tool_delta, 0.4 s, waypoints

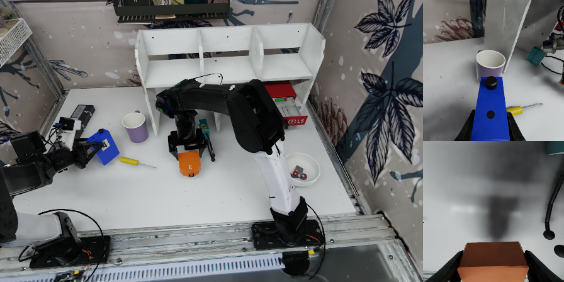R -82 645 490, 0 99 -12, 99 2 17, 70. L -378 591 498, 53 33 78, 85 -14 -51, 28. Camera 712, 0 76 65, 100 1 0

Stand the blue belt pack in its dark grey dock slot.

R476521469506503503459 L543419504528510501472
